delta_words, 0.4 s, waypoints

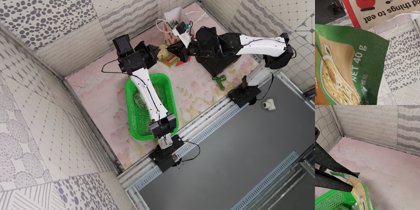R 61 659 475, -86 39 31, 41 18 90, 4. L 3 664 470, 61 44 66, -54 -37 75, 6. Camera 1033, 1 95 31, 100 -1 0

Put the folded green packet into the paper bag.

R right 17 up 20 away 43 tipaway 3 cw 11 tipright 2 close 4 L left 25 down 37 near 36 tipnear 11 cw 1 tipleft 5 open 26
